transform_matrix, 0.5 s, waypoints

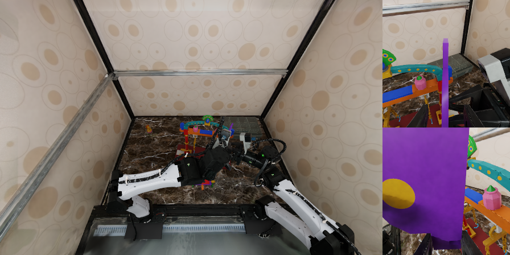R 238 -107 317, 52 85 1, 81 -49 -31, 30. L 213 -82 387, 83 -50 -25, -52 -85 -1, 38. Camera -126 71 897, 65 -2 -76, -2 -100 0
right matrix: 0.259 0.813 0.522 0.238 -0.165 -0.495 0.853 -0.107 0.952 -0.307 0.006 0.317; gripper: 0.030
left matrix: 0.208 -0.523 0.827 0.213 -0.137 -0.852 -0.505 -0.082 0.968 -0.008 -0.249 0.387; gripper: 0.038

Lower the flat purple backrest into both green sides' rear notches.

right matrix: 0.258 0.813 0.521 0.238 -0.165 -0.494 0.853 -0.107 0.952 -0.306 0.007 0.317; gripper: 0.018
left matrix: 0.208 -0.518 0.830 0.214 -0.139 -0.855 -0.499 -0.082 0.968 -0.011 -0.250 0.387; gripper: 0.000
